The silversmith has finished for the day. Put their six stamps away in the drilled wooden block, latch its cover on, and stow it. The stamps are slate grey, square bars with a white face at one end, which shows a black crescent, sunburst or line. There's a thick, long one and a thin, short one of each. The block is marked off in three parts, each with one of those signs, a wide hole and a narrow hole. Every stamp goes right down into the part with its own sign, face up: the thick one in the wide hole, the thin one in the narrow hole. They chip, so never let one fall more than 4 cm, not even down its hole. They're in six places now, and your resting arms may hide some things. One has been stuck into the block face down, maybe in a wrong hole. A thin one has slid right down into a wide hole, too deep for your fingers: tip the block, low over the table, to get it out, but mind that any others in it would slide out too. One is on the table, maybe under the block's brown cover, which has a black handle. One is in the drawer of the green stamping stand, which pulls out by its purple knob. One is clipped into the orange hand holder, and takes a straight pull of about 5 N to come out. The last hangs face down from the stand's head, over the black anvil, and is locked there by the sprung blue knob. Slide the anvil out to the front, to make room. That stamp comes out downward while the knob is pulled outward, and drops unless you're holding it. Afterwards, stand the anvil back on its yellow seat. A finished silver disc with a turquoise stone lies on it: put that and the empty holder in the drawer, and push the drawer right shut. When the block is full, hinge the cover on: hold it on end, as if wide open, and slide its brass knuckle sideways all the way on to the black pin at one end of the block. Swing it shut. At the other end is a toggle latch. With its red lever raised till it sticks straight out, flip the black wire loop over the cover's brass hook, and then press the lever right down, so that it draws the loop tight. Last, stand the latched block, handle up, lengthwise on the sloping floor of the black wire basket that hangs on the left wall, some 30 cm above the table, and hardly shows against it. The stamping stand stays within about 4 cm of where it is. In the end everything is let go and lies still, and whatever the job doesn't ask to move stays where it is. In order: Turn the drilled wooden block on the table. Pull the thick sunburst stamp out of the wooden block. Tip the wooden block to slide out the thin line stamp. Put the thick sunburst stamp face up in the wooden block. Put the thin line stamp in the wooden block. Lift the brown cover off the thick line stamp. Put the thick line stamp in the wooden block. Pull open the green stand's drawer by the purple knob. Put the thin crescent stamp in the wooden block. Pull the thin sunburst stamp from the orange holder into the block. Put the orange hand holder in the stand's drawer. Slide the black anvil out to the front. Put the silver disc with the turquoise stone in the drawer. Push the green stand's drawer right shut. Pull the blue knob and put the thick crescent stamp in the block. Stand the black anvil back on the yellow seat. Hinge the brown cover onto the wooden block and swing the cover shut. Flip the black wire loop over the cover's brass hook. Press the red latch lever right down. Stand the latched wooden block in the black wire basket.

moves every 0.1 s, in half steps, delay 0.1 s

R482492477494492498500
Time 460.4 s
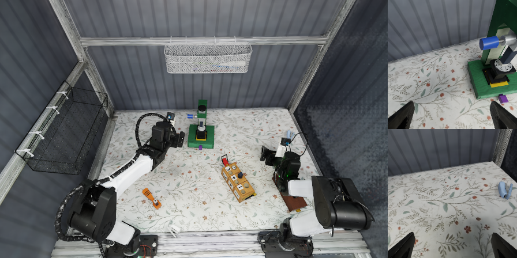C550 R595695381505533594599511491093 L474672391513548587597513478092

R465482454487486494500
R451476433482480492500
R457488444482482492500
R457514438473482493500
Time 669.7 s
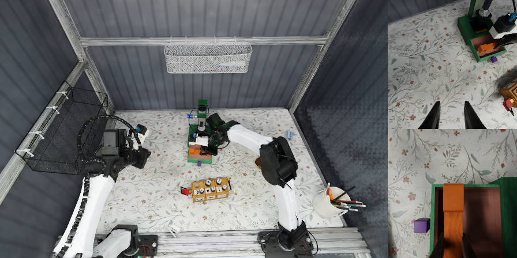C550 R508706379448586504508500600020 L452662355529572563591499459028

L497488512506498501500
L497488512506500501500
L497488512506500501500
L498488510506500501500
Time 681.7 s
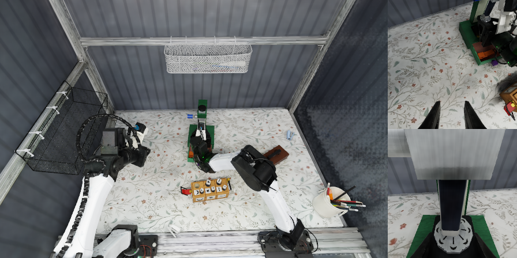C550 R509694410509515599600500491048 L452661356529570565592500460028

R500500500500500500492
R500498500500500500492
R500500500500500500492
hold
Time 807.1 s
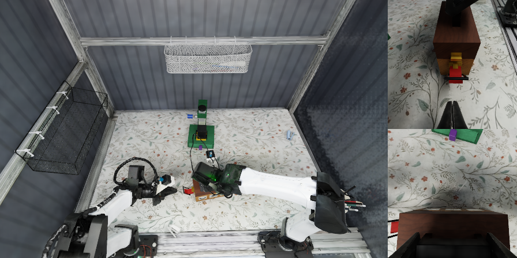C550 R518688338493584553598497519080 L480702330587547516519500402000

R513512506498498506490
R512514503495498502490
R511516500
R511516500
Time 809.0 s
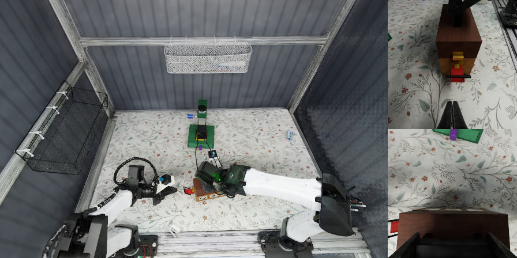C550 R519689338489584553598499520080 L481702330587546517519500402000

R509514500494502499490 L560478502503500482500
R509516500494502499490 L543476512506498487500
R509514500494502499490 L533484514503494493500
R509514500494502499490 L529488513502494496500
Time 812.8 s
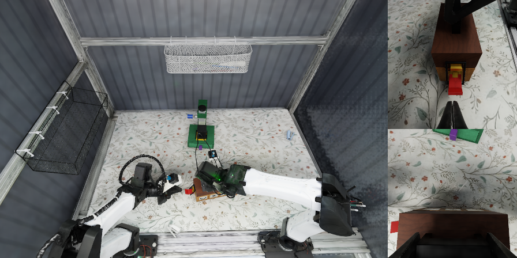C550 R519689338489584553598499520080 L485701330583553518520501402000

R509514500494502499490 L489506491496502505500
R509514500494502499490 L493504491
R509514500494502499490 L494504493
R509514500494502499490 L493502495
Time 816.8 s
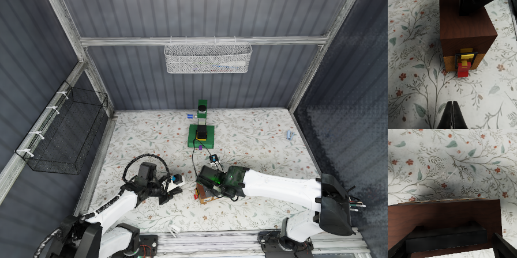C550 R525691334500587549596487524093 L485704330577561517521501402000

R459424500510506533500 L502500496
R456424501511506535500
R454424502512506538500
R452424501514506539500
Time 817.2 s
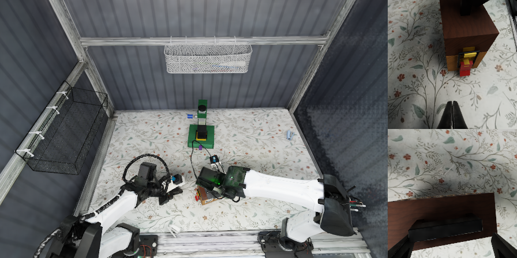C550 R527688331503588548595483524093 L486703329578560516520500402000

R450426505513508540500
R449430506513508540500
R445436511513508540500
R438440512511506544500
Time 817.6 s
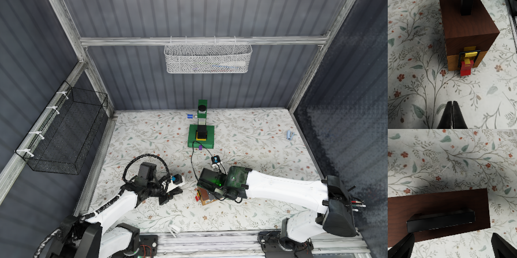C550 R529686330506588548595480524093 L486703329578560516520500402000

R431440514512506547500
R426442514512506549500
R431448514511504546500
R441464509508502536500
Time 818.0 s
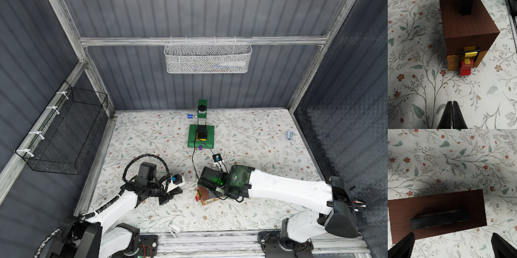C550 R528682330502587550597485521093 L486704329578560516520500402000

R453482508506500527500
R463494506503498519500
R469496506503498514500
R479498504500498509500
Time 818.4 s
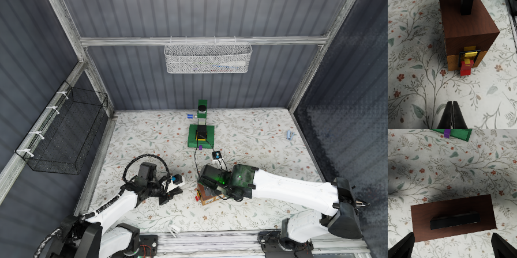C550 R524679331495585552598494520093 L486704329578560516520500402000

R488500503
R495502502
hold
hold
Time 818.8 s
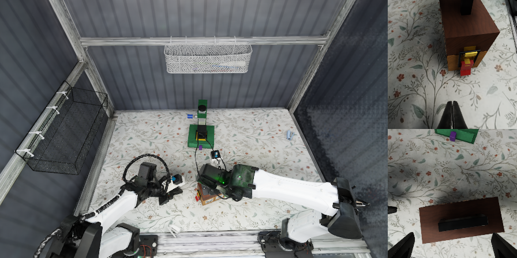C550 R521679331490585552598499521093 L486704329578560516520500402000

R504502502
R504502502
R504502502
hold
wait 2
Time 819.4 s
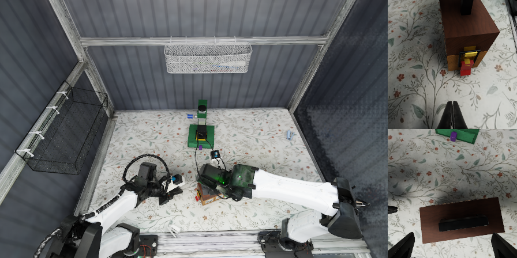C550 R521679331490585552598499521093 L486704329578560516520500402000

hold
R528494512503498499500 L515478500501498498514
R552486527506496501500 L531456498500498496509
R575478539510492502500 L541436500503496493506
R567478531509492504500 L534438508503492493500
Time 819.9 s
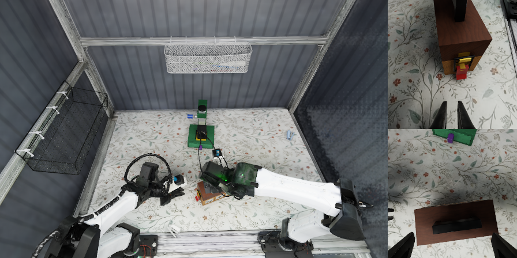C550 R525678334490584553598498522093 L489701328579559514517500402010

R559478530509488504500 L537446510501486494512
R556482531509484504500 L545450511499482493513
R569484537509484504500 L557442514502482490508
R555484528509486504500 L547444523505480489500
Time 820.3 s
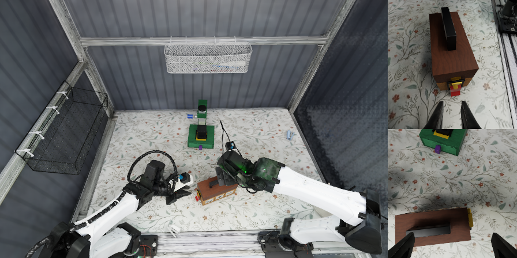C550 R536674340488582556597498524093 L496694326581557514518499402020

R548480525511482505500 L551448529507478488515
R549482528509480504500 L559454530508476486514
R562482533511480505500 L573454527510476482508
R547482527511482505500 L560460533509476484500
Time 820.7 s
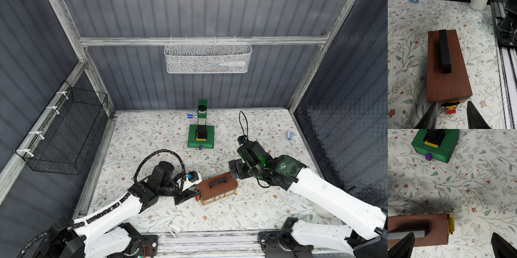C550 R548670345484579559596499527093 L505689325582554517521498402034

R540482524511478505500 L559462541510476482508
R542482529511476505500 L561466546510476482507
R553480534511478505500 L569470543510480482500
R539482526511478505500 L558468538510482482500
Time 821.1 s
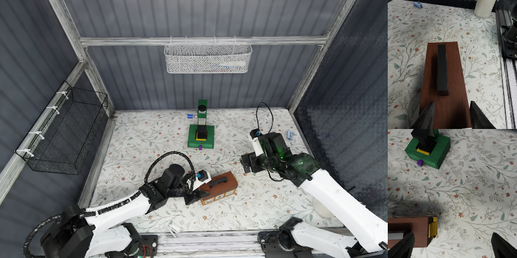C550 R559666351481577561595499530093 L514689327583552522527498404042

R524482519510476507500 L537462536511484485500
R516480518512476507500 L521458531511486485500
R515478520512480507500 L513462525510488487500
R514476519515482506500 L509470519508492491500
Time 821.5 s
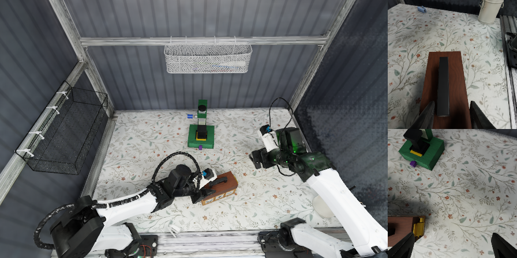C550 R566666354478576561594499535093 L519689329583550525530498405042

R505474518515484506500 L508476517508492492500
R504474517513486506500 L506476516508492492500
R501474518512488507500 L507478514505494493500
R503474519512488507500 L504482511504496495500
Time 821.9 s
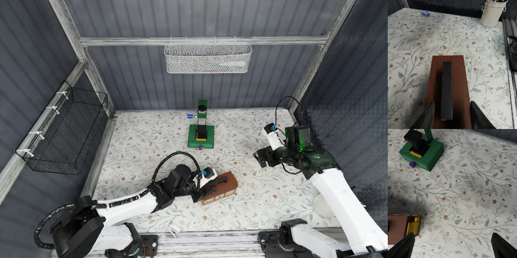C550 R571664356475575561592499539093 L520687330583547528532500405042

R504478517510490507500 L504488506
R504478515511490505500
R499478513511492505500
R496482509511494505500
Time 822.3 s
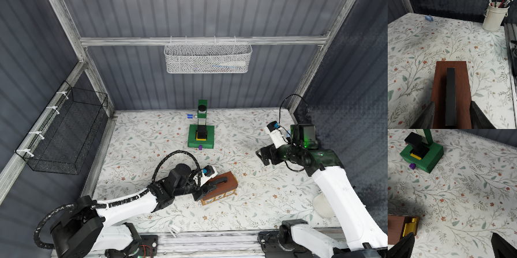C550 R573663357473574562591499541093 L520685332584545531534501406042

R492484508508494506500
R492484508508496506500
R492484508508496506500
R492484508509496504500
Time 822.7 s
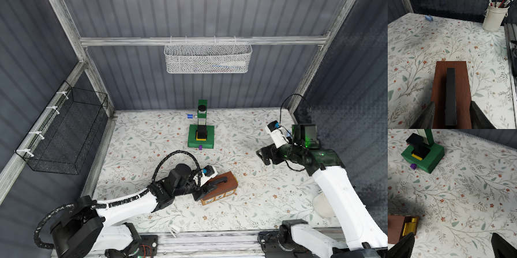C550 R573663358471573562591500542093 L520685331584545531534501406042

R494486508507498503500
R498488506506498502500
R498492504
R499494502
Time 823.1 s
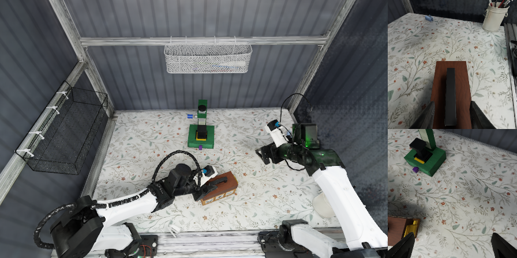C550 R572662358469571563590500544093 L520685331584545530534501406042

R500496500
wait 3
L513510506
L524516510
L533520514
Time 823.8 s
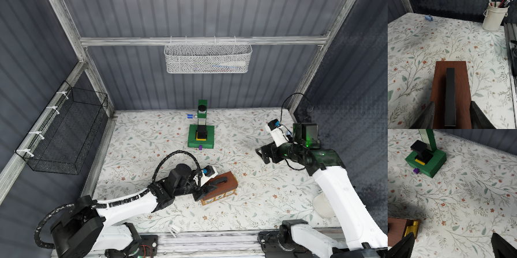C550 R572661359469570564590500544093 L521686331584546530533500406042

L531514518501496498500
L523500517502496494500
L521496518503496493500
L519496517505496493500
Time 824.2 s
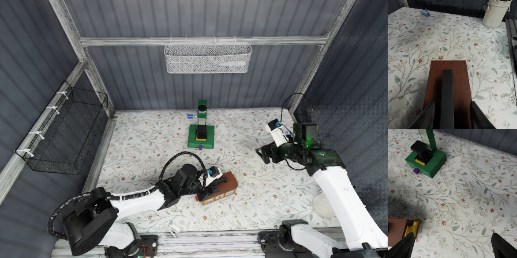C550 R572661359469570564590500544093 L525690332583548528533499406042

L521500516504496495500
L520500515503496497500
L520500515
L517500516502496496500
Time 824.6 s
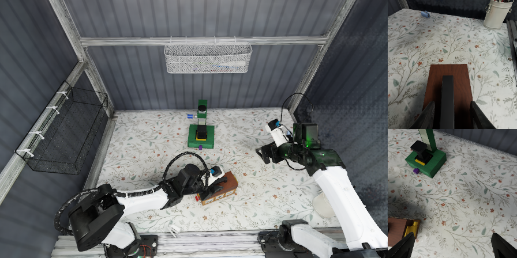C550 R572661359469570564590500544093 L527690333583547529533500406042

L512500512
L507500509
L505496509
L505496509
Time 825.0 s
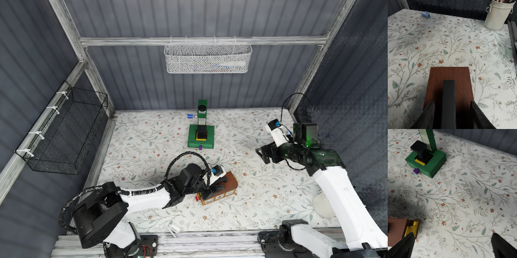C550 R572661359469570564590500544093 L529691334584547529533500406042

L503498508503498497460
L503498508503496499460
L502500505501498498480
L504500502501500498487
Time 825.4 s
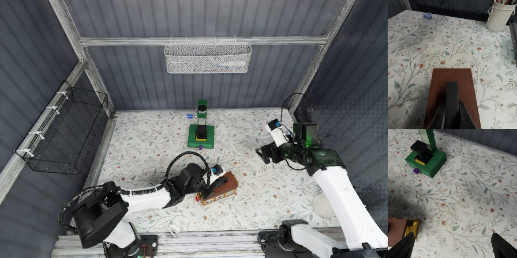C550 R572661359469570564590500544093 L529690335583546531535500406014

L504500502501500498487
L504500502503500499487
hold
hold
hold
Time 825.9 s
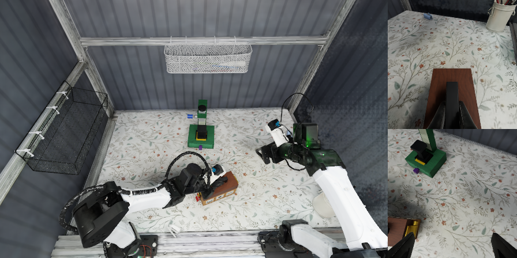C550 R572661359469570564590500544093 L529690335583546531535500406014

hold
L500468500
L500436500
L486406507500496500490
L471380511503490499490
L440356522509478495490
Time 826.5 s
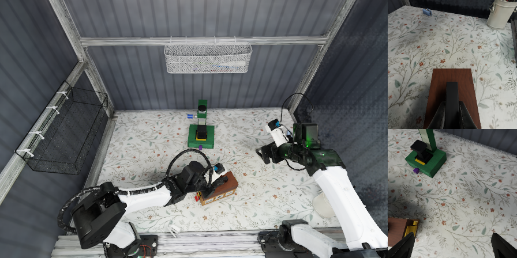C550 R572661359469570564590500544093 L528689335580552530535499406014

L456362527514482487490
L442340543521474481490
L469348541526480476490
L489354535527486473490
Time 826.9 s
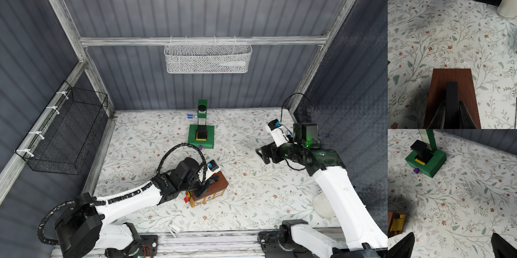C550 R572661359469570564590500544093 L518685335571562534544499410014

L474334539531482470490
L482344536529486469490
L488348532529488469490
L504358530530492467490
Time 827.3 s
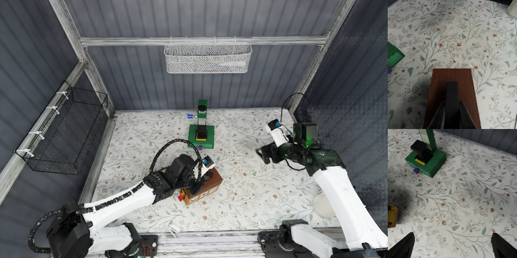C550 R572661359469570564590500544093 L512681337567563539550501413014

L480340537531484470490
L480344535531486470490
L486346533531488468490
L501356529532492466490
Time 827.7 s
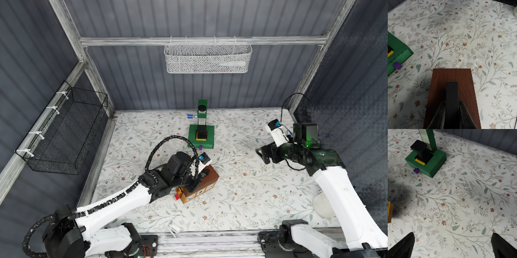C550 R572661359469570564590500544093 L509677338564564543554502416014

L476340535532484470490
L478346532532486470490
L482346531533488469490
L497356527536492468490
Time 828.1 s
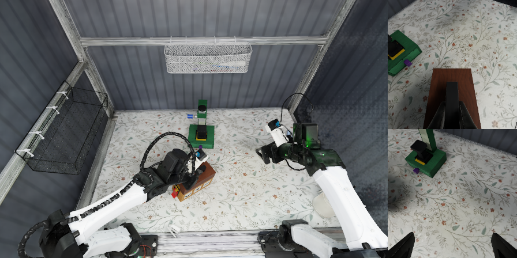C550 R572661359469570564590500544093 L506674339561565545557503418014

L472340534534484471490
L476346531533486473490
L481348529534488471490
L458328536538480473490
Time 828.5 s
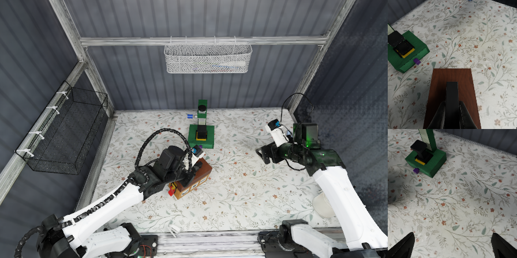C550 R572661359469570564590500544093 L502669342558564550562505422014

L467344531535484474490
L474352526533488473490
L454338530539480475490
L463350525536484477490
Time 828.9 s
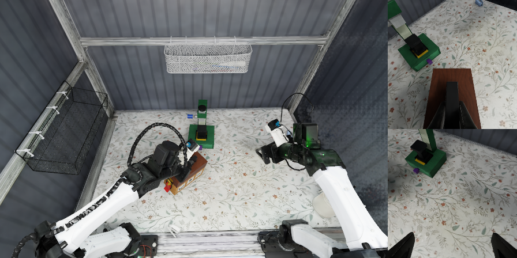C550 R572661359469570564590500544093 L497663344554564555567507426014

L471356522535488474490
L451336529541480476490
L461348525538484477490
L469354521538488477490
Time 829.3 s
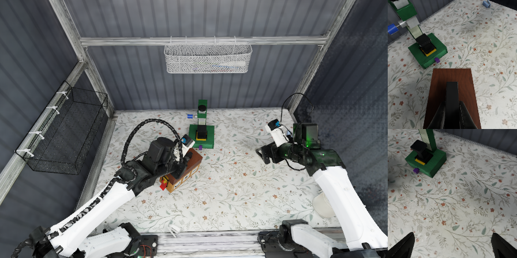C550 R572661359469570564590500544093 L492659346549564559571509431014

L449338528541480481490
L456352522539484480490
L463360519537486479490
L448348525540480483490
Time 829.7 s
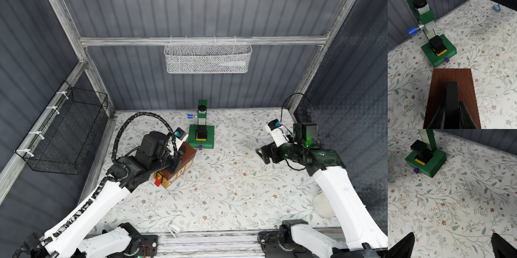C550 R572661359469570564590500544093 L486652349544563564576511436014

L456360520538486484490
L429336528541476485490
L447352527541480485490
L429340528542474490490
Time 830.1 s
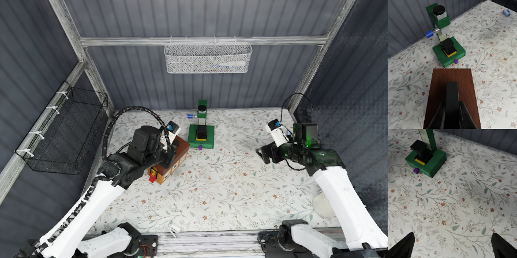C550 R572661359469570564590500544093 L480645351539561569581512443014

L447362523539482491490
L427350527538476493490
L443366521539480491490
L424350524540474493490
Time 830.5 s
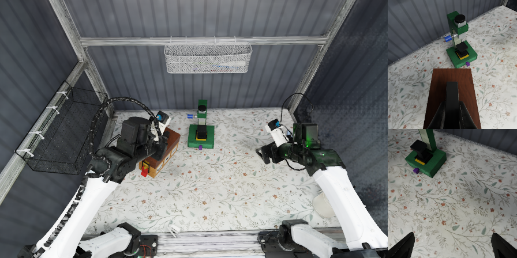C550 R572661359469570564590500544093 L472637354531560574586515452014

L445366516540482493490
L428348519541476496490
L444364513541482496490
L423348517542474499490
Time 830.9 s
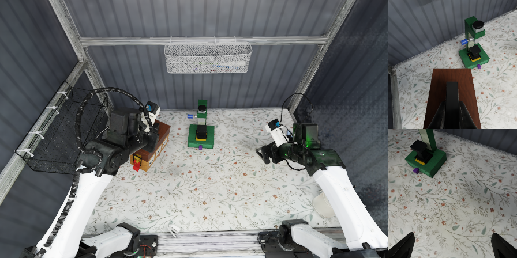C550 R572661359469570564590500544093 L464629358522559578590517461014

L439366511540480498490
L419352515541474500490
L440370509539480500490
L423354512540474502490
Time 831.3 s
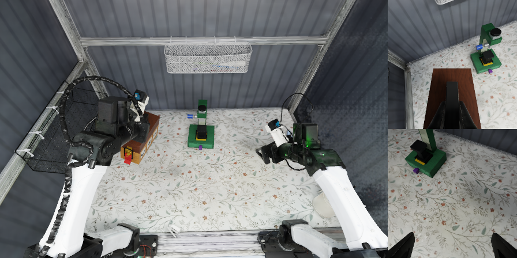C550 R572661359469570564590500544093 L455621361512558581594520471014

L409340513543470506490
L425354507541476505490
L410344507544470508490
L405342503542468509490
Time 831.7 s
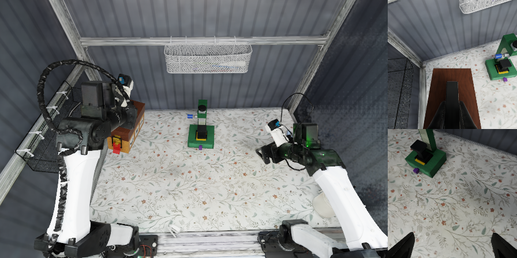C550 R572661359469570564590500544093 L445610366500555583596523485014

L424360500538476508490
L447386492538482508490
L474418475532492507490
L488426473528498506490
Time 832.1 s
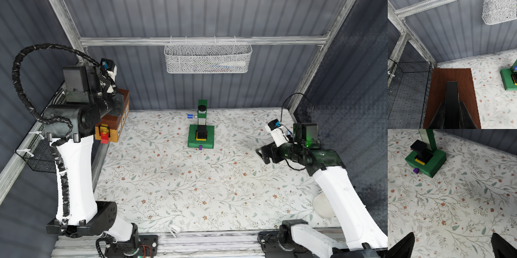C550 R572661359469570564590500544093 L435602369489552585597526496014

L490418478533498504490
L491410481537498505490
L491410485538498503490
L490416487536498503490
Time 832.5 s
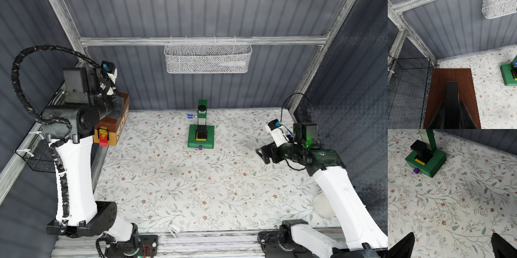C550 R572661359469570564590500544093 L435603368489554583596526495014

L492426494532496501490
L494442504526496500490
L495464515517498501490
L497482523511498500490
